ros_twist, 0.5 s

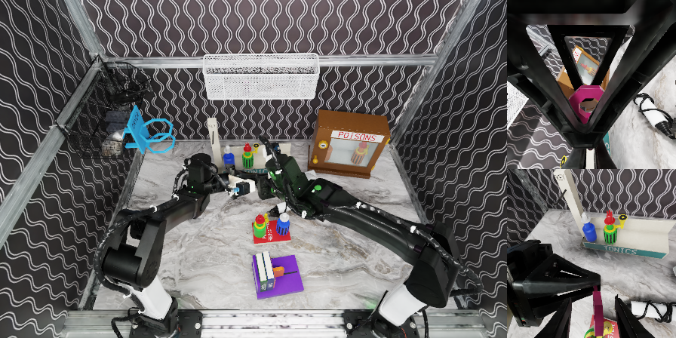R 354 27 244, 70 41 -58, 36 -91 -20, 43. L 381 50 215, 31 -94 -16, -63 -8 -77, 8. Camera -122 51 888, 62 1 -78, 0 -100 -1

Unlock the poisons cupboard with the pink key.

right_twist: {linear: {x: 0.004, y: -0.004, z: -0.001}, angular: {x: -0.01, y: 0.00, z: 0.00}}
right_gripper: {position: 0.000}
left_twist: {linear: {x: 0.001, y: 0.001, z: 0.000}, angular: {x: 0.00, y: 0.01, z: 0.01}}
left_gripper: {position: 0.000}
